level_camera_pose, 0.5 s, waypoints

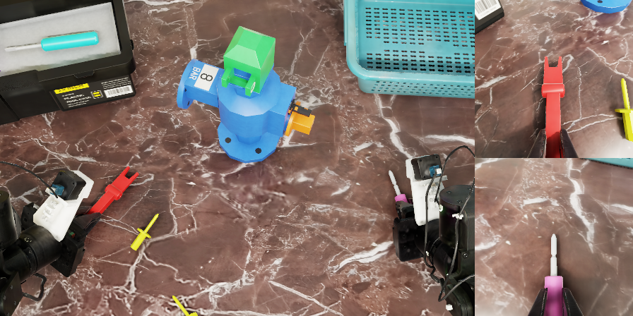R 244 836 289, -16 70 70, 97 1 22, 16. L -235 830 275, 46 63 63, 81 1 -59, 13. Camera 857, -1 91 41, 100 1 0
R561709322484570570597501522016 L441708319546563563581501441013

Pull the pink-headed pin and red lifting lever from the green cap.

R562710321487570570598499519000 L443710318550560562578501437000
